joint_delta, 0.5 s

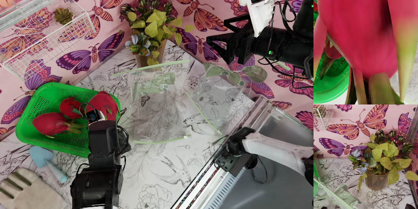R joints -15 58 91 -55 -14 -6, 272 -333 443, 93 1 -36, 1 -100 0, 70. L joints -43 99 87 -42 -9 -19, 352 15 197, 53 -28 -80, -37 -93 8, 14. Camera 163 7 749, 27 -29 -92, -73 -69 1

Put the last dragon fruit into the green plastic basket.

R500500500500500500499 L586652766263454380486
